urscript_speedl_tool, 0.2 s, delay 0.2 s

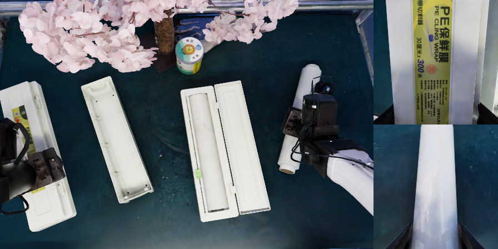R 316 733 255, 20 78 59, 95 0 -31, 55. L -327 623 93, -12 95 29, 92 0 38, 86. Camera 769, 0 95 30, 100 0 0

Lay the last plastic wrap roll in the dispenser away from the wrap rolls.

speedl(in_tool([0.100, -0.001, -0.107, 0.00, 0.03, 0.00]), a=5) # right
rq_move(220) # right
speedl(in_tool([0.000, 0.000, 0.000, 0.00, 0.00, 0.00]), a=5) # left
rq_move(135) # left
